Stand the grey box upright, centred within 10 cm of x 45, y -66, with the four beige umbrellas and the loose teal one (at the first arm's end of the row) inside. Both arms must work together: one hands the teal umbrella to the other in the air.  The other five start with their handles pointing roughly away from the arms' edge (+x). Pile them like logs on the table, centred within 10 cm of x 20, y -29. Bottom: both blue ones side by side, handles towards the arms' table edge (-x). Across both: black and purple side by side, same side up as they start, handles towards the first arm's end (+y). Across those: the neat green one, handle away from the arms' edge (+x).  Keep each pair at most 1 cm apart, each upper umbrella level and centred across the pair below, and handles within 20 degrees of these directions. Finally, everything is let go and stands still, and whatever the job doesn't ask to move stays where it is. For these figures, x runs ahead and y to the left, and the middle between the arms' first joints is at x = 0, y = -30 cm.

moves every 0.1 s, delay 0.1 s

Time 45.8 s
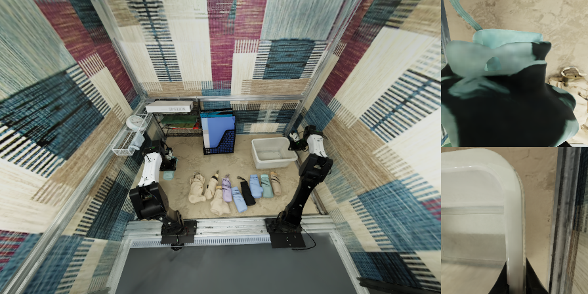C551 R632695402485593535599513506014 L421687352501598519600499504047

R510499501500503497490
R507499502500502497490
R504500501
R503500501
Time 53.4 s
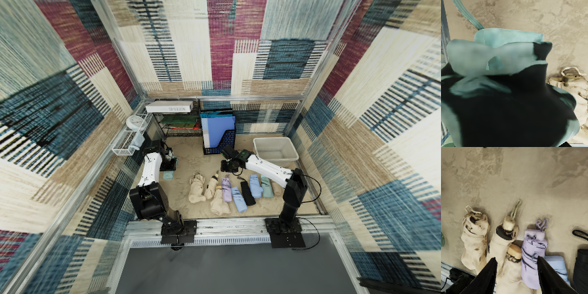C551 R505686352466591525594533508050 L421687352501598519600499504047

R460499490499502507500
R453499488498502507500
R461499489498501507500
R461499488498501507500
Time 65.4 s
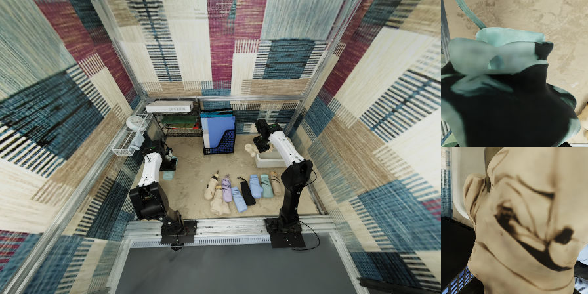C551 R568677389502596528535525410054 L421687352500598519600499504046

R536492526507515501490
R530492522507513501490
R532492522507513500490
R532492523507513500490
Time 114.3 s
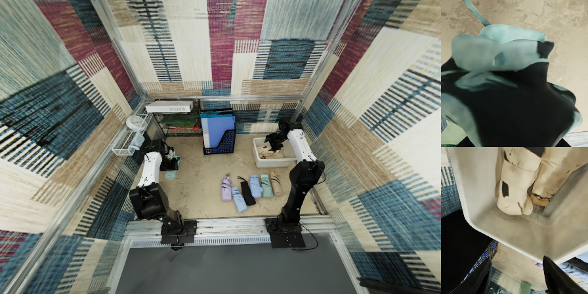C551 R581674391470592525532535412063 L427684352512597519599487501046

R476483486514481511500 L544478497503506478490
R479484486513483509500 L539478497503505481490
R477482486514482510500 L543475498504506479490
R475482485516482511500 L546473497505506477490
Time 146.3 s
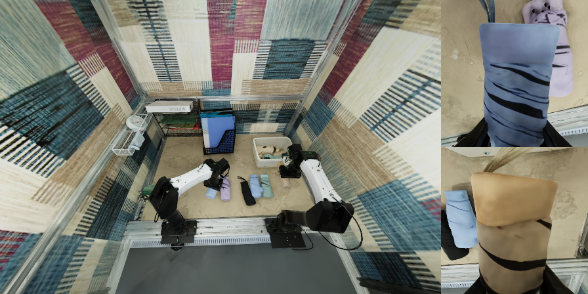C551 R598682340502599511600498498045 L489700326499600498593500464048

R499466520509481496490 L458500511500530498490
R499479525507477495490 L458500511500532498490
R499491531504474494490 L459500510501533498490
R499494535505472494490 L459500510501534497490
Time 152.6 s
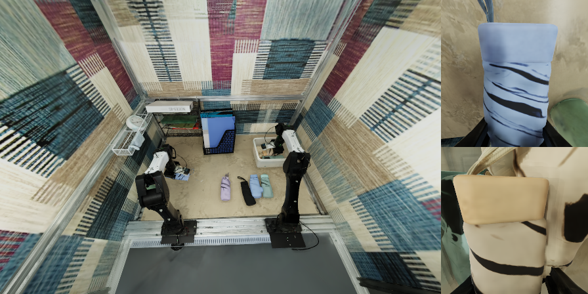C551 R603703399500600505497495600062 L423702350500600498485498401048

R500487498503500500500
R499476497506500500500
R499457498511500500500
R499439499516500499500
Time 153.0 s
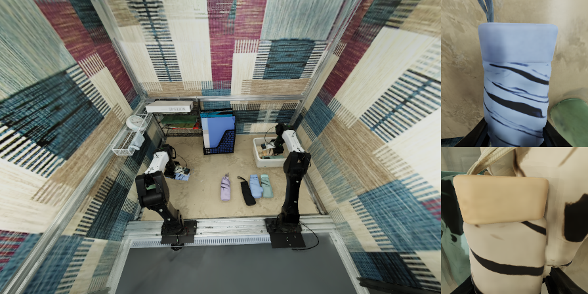C551 R603703399500600506497494600062 L423702350500600498485498401048

R497422497519502499500
R497427498518502499500
R496422495519505499500
R492431486515511501500
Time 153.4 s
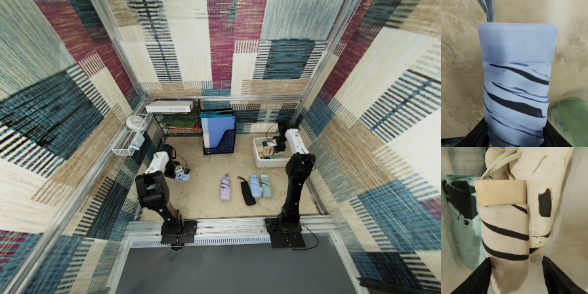C551 R603691400501598518497482598062 L423702350500600498485498401048

R486436477512516503500
R480444468509521505500
R477450463506524506500
R478461461503527507500
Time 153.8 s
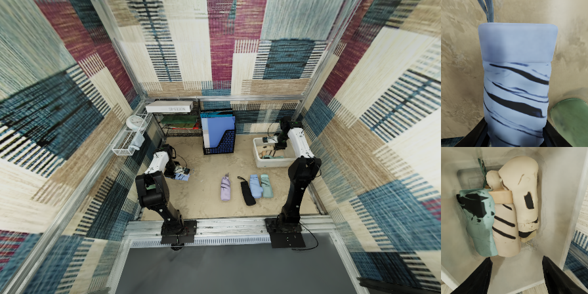C551 R598679396500597526510474596062 L423702350500600498485498401048

R481469460501529507500
R482478458499530507500
R483481458499530506500
R482481459499530505500
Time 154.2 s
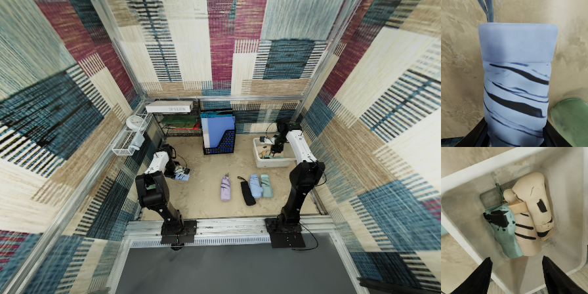C551 R590677386499597522535479591062 L423702350500600498485498401048

R483480460500531505500
R483481461500531505500
R484482460499531504500
R484483461499531504500
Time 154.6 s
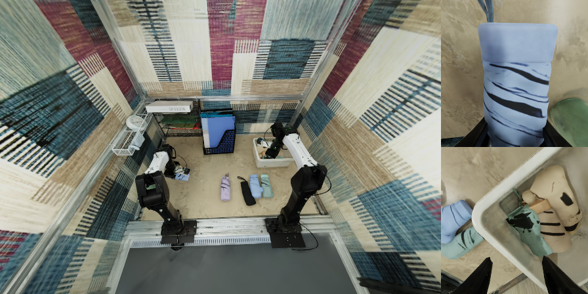C551 R583679376499599517558487580062 L423702350500600498485498401048

R484484460499531503500
R485488459498532503500
R485491460499532503500
R486497461499532502500
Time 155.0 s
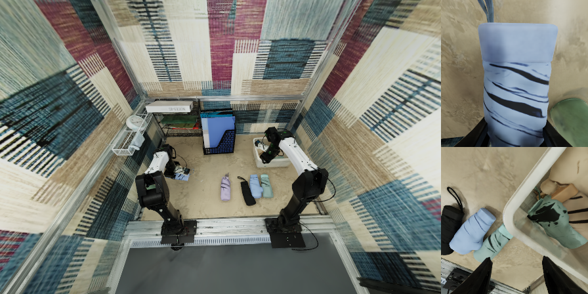C551 R576681366499599511577494563062 L423702350500600498485498401048

R486501462499532502500
R485504465500531501500
R484506469501531501500
R490498480503524501500
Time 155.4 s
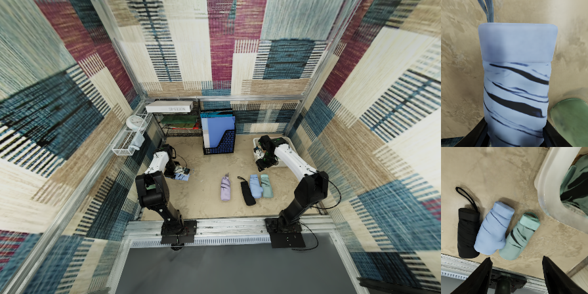C551 R569688353501600502591499541062 L423702350500600498485498401048

R491497483504523501500
R492496484505522501500
R491498481504521501500
R494492486504515501500
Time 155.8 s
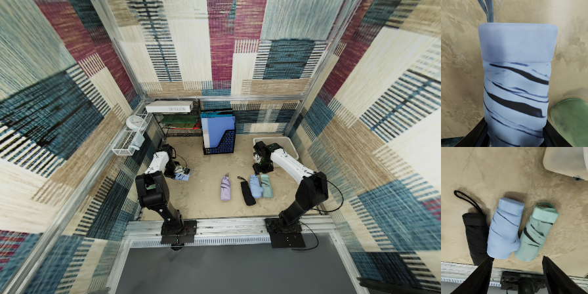C551 R565694347502600498598499522062 L423702350500600498485498401048

R495490491505514501500
R496489492505513501500
R496491489504511501500
R497490490504510501500
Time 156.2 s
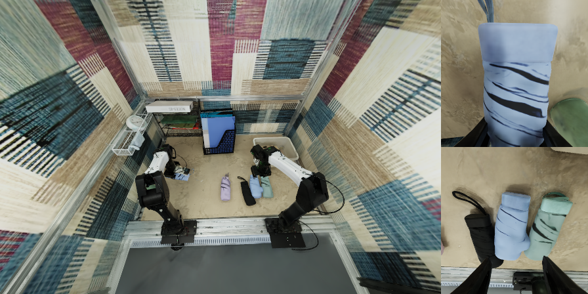C551 R563697344502600497599499510062 L423702350500600498485498401048

R498489492504509501500
R499487494505508501500
R499487494505507500500
R499487493505507500500
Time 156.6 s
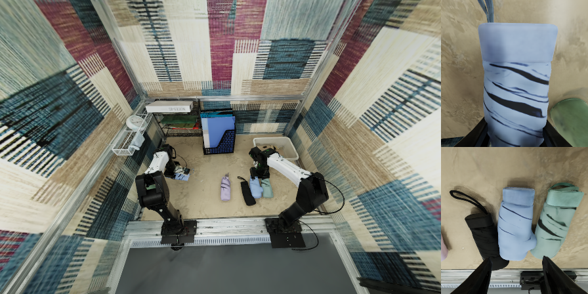C551 R561699342501600495600499503062 L423702350500600498485498401048

R499487493504506500500
R501486495505505500500
R503485497505504500500
R504484497505503500500
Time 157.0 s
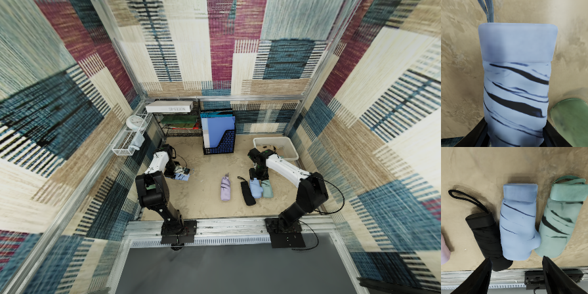C551 R560700340502600495600498499062 L423702350500600498485498401048

R504483498505502501500
R504483498505501501500
R504483498505501500500
R504486498504501500500
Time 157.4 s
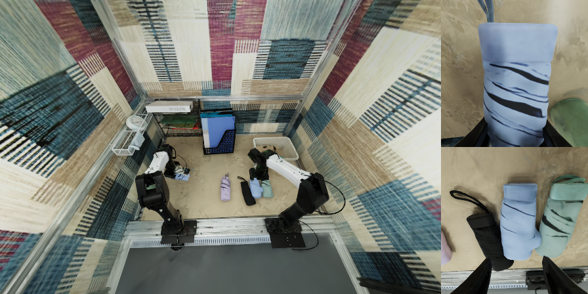C551 R560699340501600496600499498062 L423702350500600498485498401048

R503491497
R503496498
R502498500
R501499501
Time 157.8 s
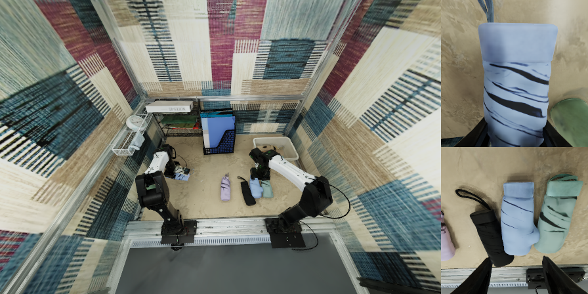C551 R560696339500600498600500497062 L423702350500600498485498401048

R500499502
R499499502
R499499502
R499498502
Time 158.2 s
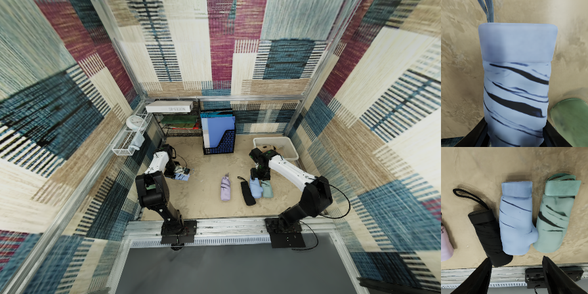C551 R561696339501600498600499497062 L423702350500600498485498401048

R499499502
R499499502
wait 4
R502507498500499500506
R504514495500498500506
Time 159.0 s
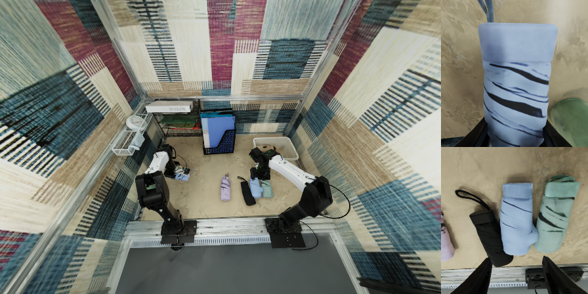C551 R561696340501600499600499497064 L423702350500600498485498401048

R505524495
R505530497
R503532505
R501532511
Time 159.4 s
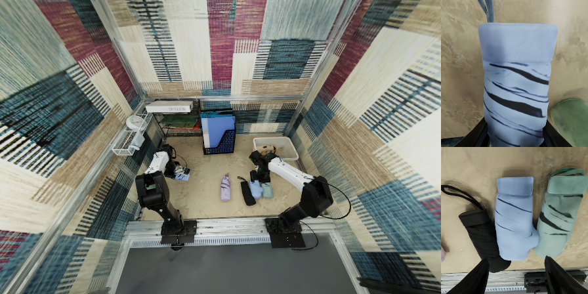C551 R562702338501600497600499498068 L423702350500600498485498401048

R501534513
R501535512
R501531510
R501526508
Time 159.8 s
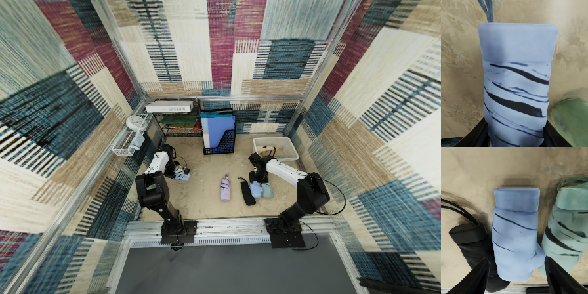C551 R561710341501600499600499498068 L423702350500600498485498401048

R502523507
R503521504
R504520503
R504519501
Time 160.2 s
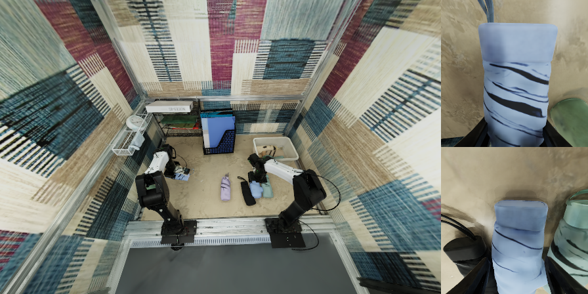C551 R561714343500600500600500498068 L423702350500600498485498401048

R504516500
R505516499
R505516499
R505516498
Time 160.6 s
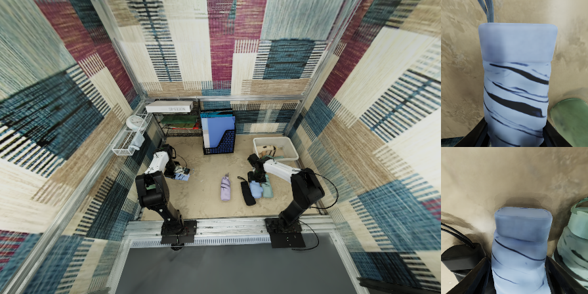C551 R560716345499600501600501498068 L423702350500600498485498401048

R505514496497499499500
R505512496497499499500
R505511495
R505510495497499499500
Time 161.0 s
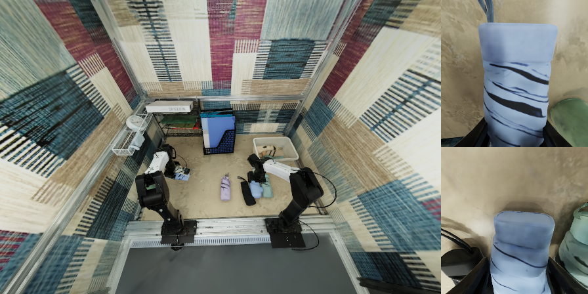C551 R560718345499600501600501499068 L423702350500600498485498401048

R505510495497499499500
R505509495
R503505497
R500502499
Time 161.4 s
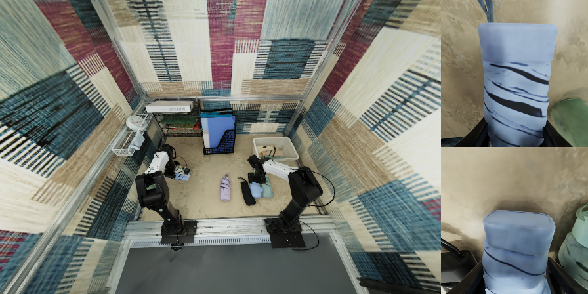C551 R562720344501600499600499499068 L423702350500600498485498401048

hold
hold
hold
hold
R499500499500500500467
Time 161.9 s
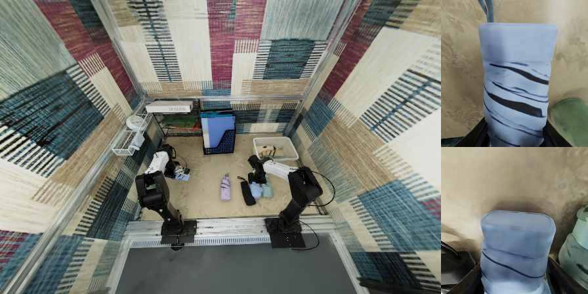C551 R562720344501600499600499500068 L423702350500600498485498401048

R499500500500500500467
R500500500500500500483
R500500500500500500490
R500500500500500500490
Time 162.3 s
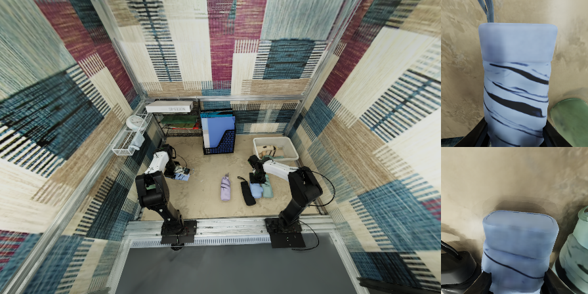C551 R562720344500600499600500500046 L423702350500600498485498401048

R500500500500500500490
R500493497
R500487495
R500475491
R501463487
R497453485501499500490
R492449486502497501490
R485456484502493501490
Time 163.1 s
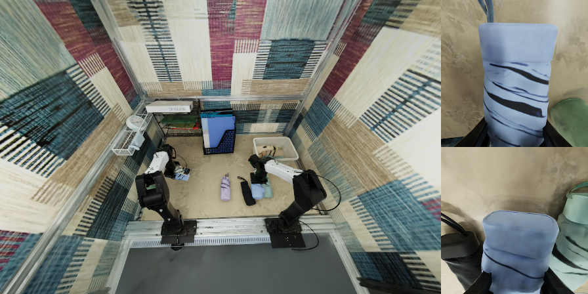C551 R562713341501600498600499501046 L423702350500600498485498401048

R481465481501489500490
R473475480500484499490
R468480483500481500490
R465483486501479500490
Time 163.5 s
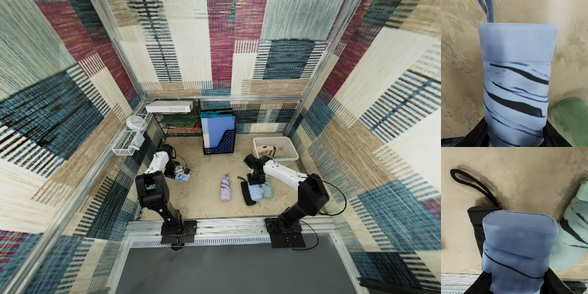C551 R554705335501600498599500515046 L423702350500600498485498401048

R465488488501478500490
R465491487501477500490
R465491488501476500490
R467489490501478500490
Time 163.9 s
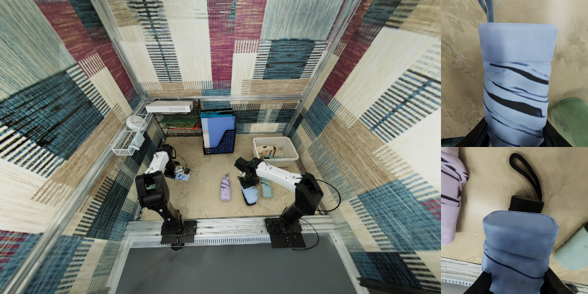C551 R542703330501600498592500538046 L423702350500600498485498401048

R469489492501479500490
R478490494501484500490
R486491495501488500490
R494492498501470500490
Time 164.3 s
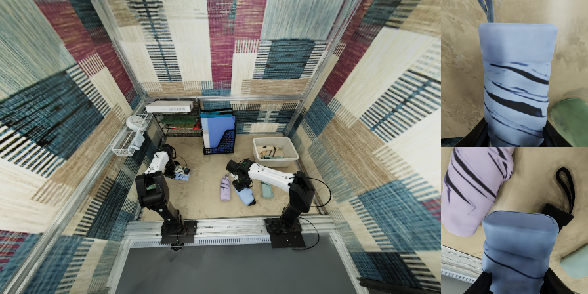C551 R532702327501600498583500556046 L423702350500600498485498401048

R498492500501449500490
R499492501501431500490
R498492501501422501490
R498492501501417501490
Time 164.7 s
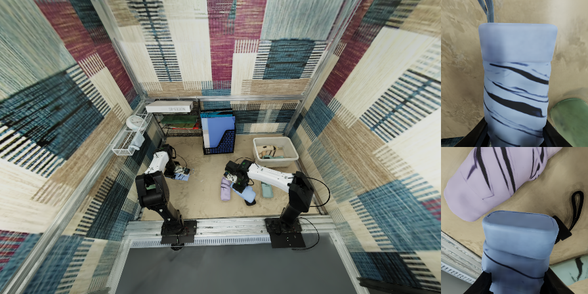C551 R532702326501600498550501586046 L423702350500600498485498401048

R498492501501415501490
R498492501501413501490
R498492501501413501490
R491493498501431501490
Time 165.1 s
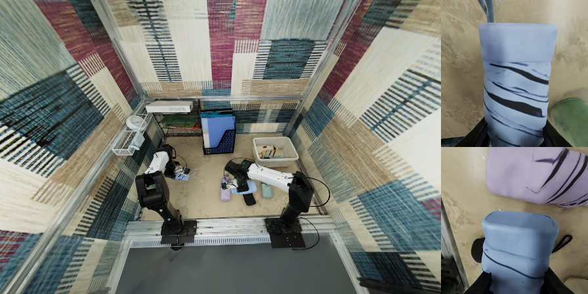C551 R532702326502600499473502596046 L423702350500600498485498401048

R484494496501450501490
R474495492501462501490
R468496490501468501490
R465497489501470501490
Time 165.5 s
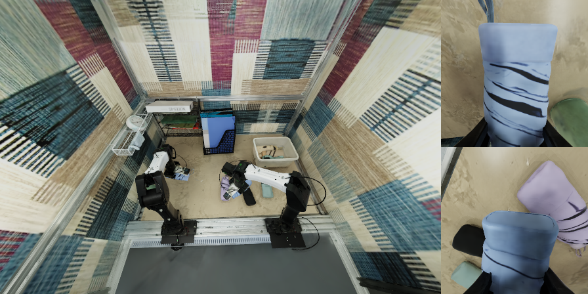C551 R527703325502600499428502570046 L423702350500600498485498401048

R464497489501471501490
R465497489501472501490
R465496489501472501490
R466496488501471500490
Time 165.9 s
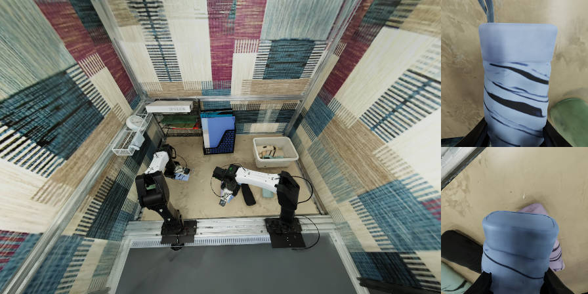C551 R515705321501600499411501546046 L423702350500600498485498401048

R466496487500471500490
R467497487500471499490
R468497486500471499490
R472501487500473499490
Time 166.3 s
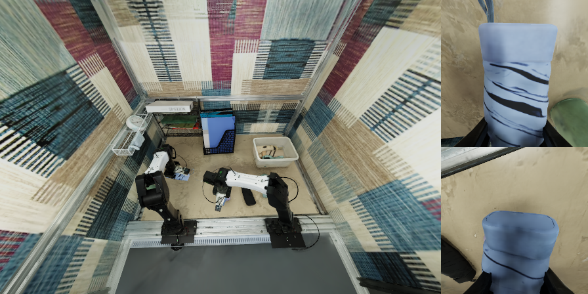C551 R503706317500600500402500519046 L423702350500600498485498401048

R476504488500475499490
R485512491500482499490
R491516494500487499490
R494515497500492500490
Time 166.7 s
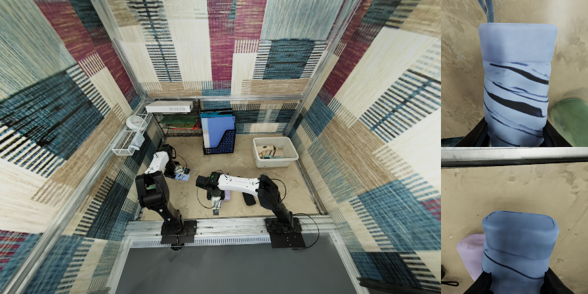C551 R495710314501600500400501497046 L423702350500600498485498401048

R496515498500495500490
R498515498500496500490
R499513498
R499510498
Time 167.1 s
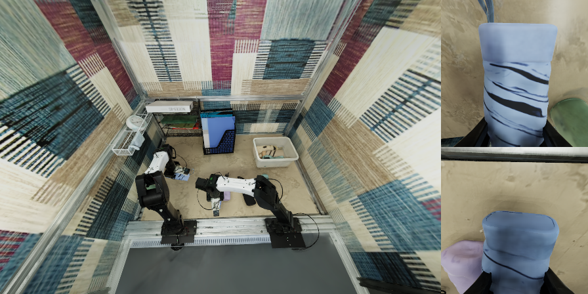C551 R494715314501600499400501492046 L423702350500600498485498401048

R499508498
R499506498
R500507498
R500507498
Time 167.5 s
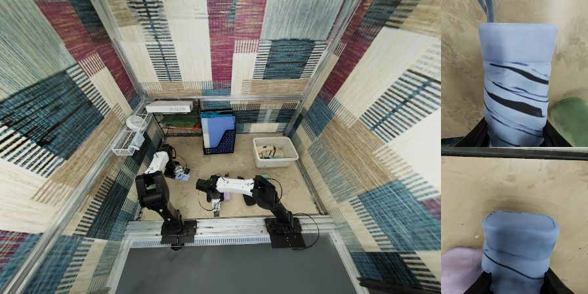C551 R494718314501600500400501491046 L423702350500600498485498401048

R500507498
R500504497
R500503497
R501503497
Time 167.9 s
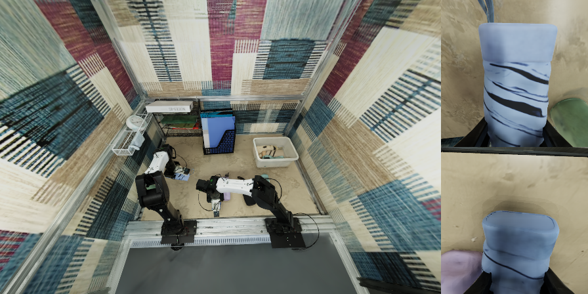C551 R494720314500600500400500491046 L423702350500600498485498401048

R501503497
R502503497
R501502497
R501502497
R501502497
R501502497
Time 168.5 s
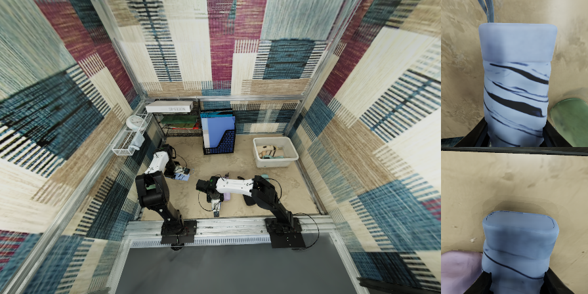C551 R494720314500600500400500491046 L423702350500600498485498401048

R501501497
R501501497
R501501497
R501501497
R501501498
R501501498
R501500498
R501500498
R501500498
R501500498
R501500498
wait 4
R501500499500501500522
R501500499500501500522
R501500500500501500514
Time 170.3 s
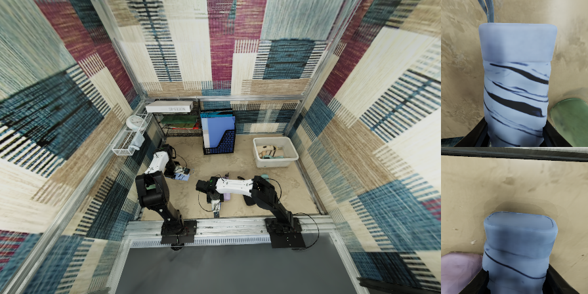C551 R494720313501600499400501490059 L423702350500600498485498401048

R500499505
R499498508503501500500
R499498508503501500500
R499491508503501500500
R499484507503501500500
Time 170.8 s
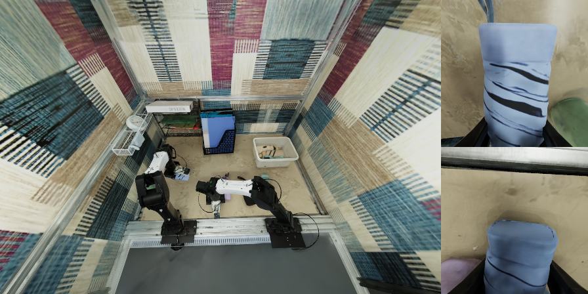C551 R494721311501600497401501490066 L423702350500600498485498401048

R498473505
R498465504
R499456503502501502500
R501451503502501503500
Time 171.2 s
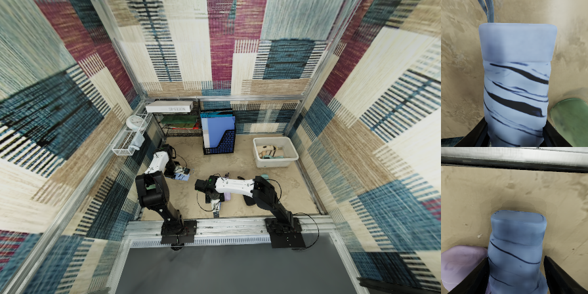C551 R494715312502600499401502490066 L423702350500600498485498401048

R503446503502502503500
R504440504503503505500
R506443507503508505500
R511450510503513504500
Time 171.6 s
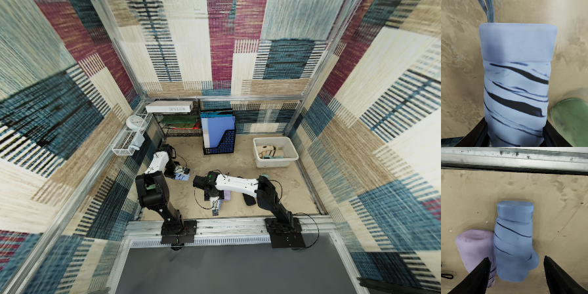C551 R493704313501600499400501491066 L423702350500600498485498401048

R515463514502520503500
R518473518502525503500
R518477519502526503500
R516479517502525503500
